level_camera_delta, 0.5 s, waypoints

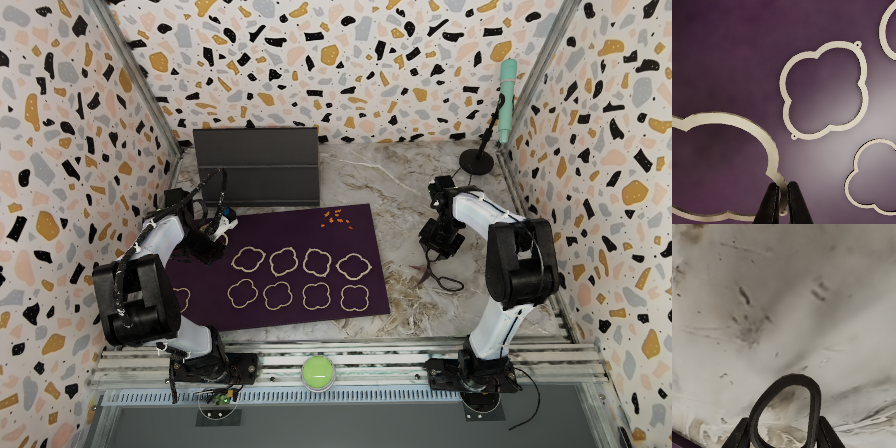R 252 871 498, -4 100 1, 80 4 -60, 39. L -336 843 484, 16 96 23, 80 1 -59, 5. Camera 928, -2 82 57, 100 2 0

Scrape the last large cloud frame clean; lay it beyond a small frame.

R508538493498499497461 L432518475479495511495
